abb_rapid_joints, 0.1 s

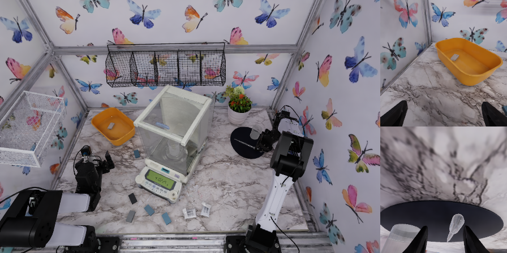R joints -22 133 104 -56 -19 99, 448 -426 24, 21 28 -94, -86 51 -4, 47. L joints -2 82 10 56 -19 -5, 340 347 117, 92 29 -25, 30 -96 0, 94. Camera -122 -69 885, 63 0 -77, -1 -100 0
T_ROB_R: MoveAbsJ [-22.1,132.9,104.0,-56.0,-18.7,98.9], vmax, fine, tool0;
T_ROB_R: g_MoveTo 47.4;
T_ROB_L: MoveAbsJ [-2.3,81.6,10.5,55.9,-18.6,-5.0], vmax, fine, tool0;
T_ROB_L: g_MoveTo 94.2;

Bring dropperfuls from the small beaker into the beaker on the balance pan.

T_ROB_R: MoveAbsJ [-22.2,133.9,104.2,-57.6,-18.7,99.0], vmax, fine, tool0;
T_ROB_R: g_MoveTo 46.8;
